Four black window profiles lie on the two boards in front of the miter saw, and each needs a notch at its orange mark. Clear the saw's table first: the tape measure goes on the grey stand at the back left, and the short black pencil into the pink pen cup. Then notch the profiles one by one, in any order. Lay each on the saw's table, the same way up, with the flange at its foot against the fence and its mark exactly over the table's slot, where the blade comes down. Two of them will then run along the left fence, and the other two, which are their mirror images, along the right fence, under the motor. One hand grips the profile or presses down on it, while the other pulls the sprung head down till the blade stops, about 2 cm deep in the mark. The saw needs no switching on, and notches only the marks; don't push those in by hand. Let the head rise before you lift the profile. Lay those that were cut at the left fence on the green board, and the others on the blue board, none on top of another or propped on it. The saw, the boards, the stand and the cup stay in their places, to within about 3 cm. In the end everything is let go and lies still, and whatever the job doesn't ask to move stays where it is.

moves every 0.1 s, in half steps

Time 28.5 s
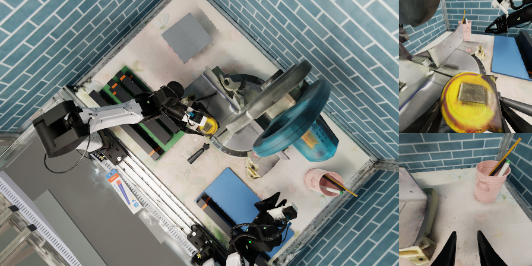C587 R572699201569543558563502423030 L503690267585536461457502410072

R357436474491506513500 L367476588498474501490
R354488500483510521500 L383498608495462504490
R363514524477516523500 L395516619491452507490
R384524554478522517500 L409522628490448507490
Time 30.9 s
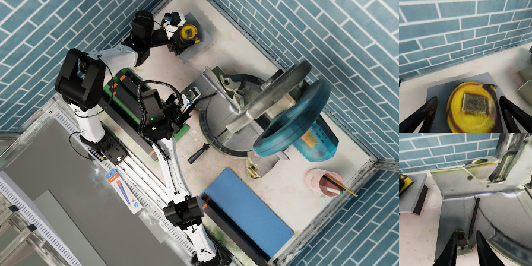C587 R494699292564557552561505421028 L489700357586533538539503408092

R510514491490500493500 L408472453491500507500
R509512493492502494500 L385446433493500504500
R507510496495502495500 L385438416
R506506498 L401458387493506504500
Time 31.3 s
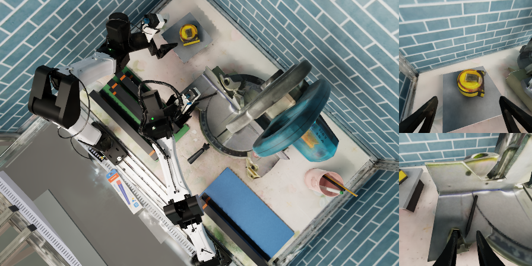C587 R494702291565558550561500421028 L471687349585532541542504409092

R506496498 L414480366489508505500
R504490501 L422494364486508508500
R504490501 L423498368486506508500
R502492501 L439506397485504506500
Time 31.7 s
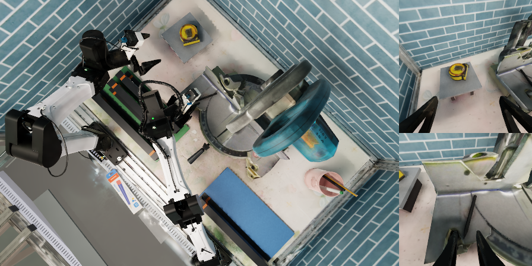C587 R495702291565557549561499421028 L459678330586530541541507409092

R501492502 L456520419481504507500
R501494502 L478538450479506508500
R499494502 L487548468477504508500
R499494502 L490548478479504506500
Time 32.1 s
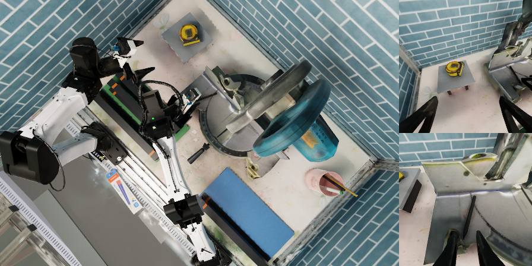C587 R495702291566557549561499420028 L456676324586531540540506409092

R499494502 L491542482483502505500
R499494502 L493538483485502504500
R499494502 L494538485485502504500
R499494502 L494530487487502504500
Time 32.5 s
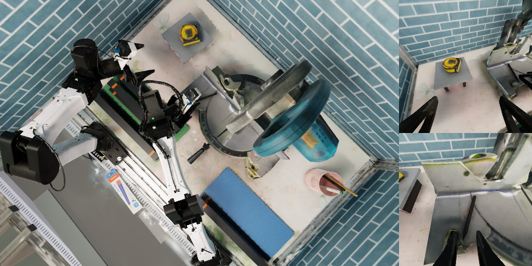C587 R495702291566557549561499420028 L455679322586534538540503408092

R499494502 L496520493490502503500
R499496502 L499514496494500502500
L499510498
L500504500
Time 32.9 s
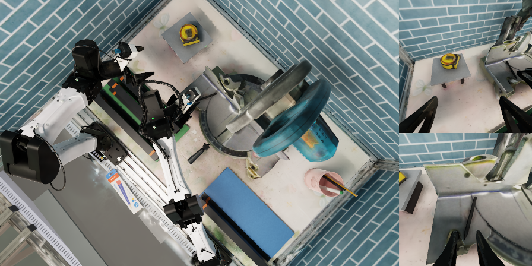C587 R495701291566557550561500420028 L455681321586536537539500408092

hold
hold
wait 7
R508510506
R516520512
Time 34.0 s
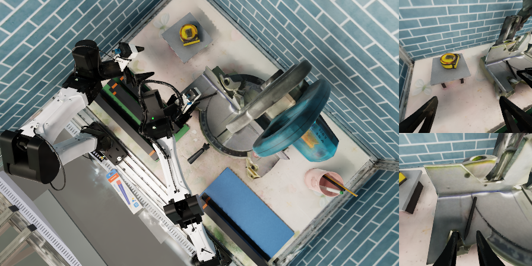C587 R495701292566556550560500420028 L455681321586536537539500408092

R521532517
R526546520
R516558512
R505570505491496498500
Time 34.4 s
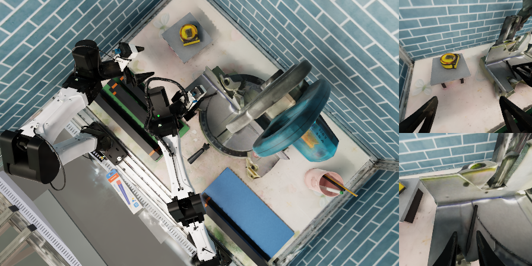C587 R499701295566555551559504419028 L455681321586536537539500408092

R496572499491496498500
R493568498492496500500
R494554500492496500472
R495546497492496500472
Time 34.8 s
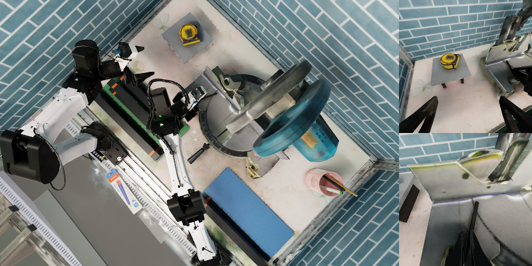C587 R499706295567555551559504419005 L455681322586536537539501408092

R495540495492496500490
R493540496492496500500
R494538493489496499500
R494538493489496499500
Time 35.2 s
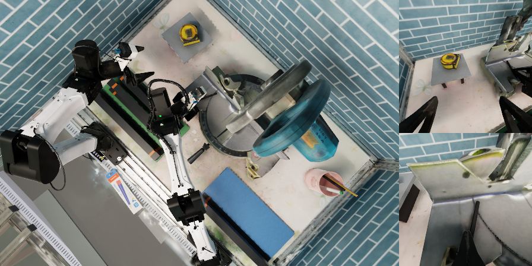C587 R499707295567554551559504419000 L454681322586536537539501408092

R496520493489496499500
R496500493492496500500
R489484474492496500500
R479470456492498500500
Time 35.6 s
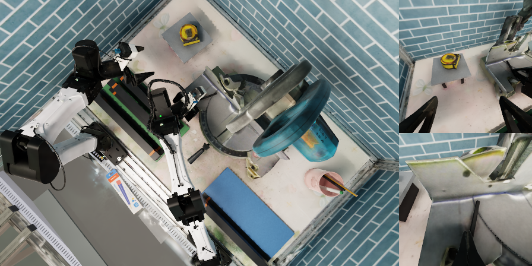C587 R499707295567554551559502420000 L454681322586536537539501408092

R473468441492498500500
R466464437494498502500
R472464454
R482464474
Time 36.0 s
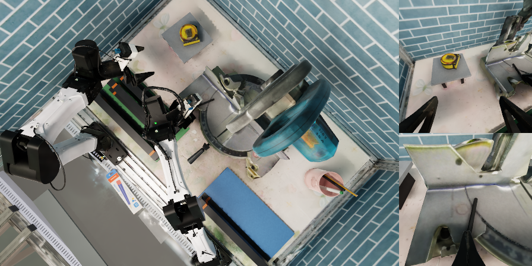C587 R496707287567556549561497421000 L454681322586536537539501408092

R492464488505500505500
R497464490505502505500
R497464490505502505500
R496464493505502505500
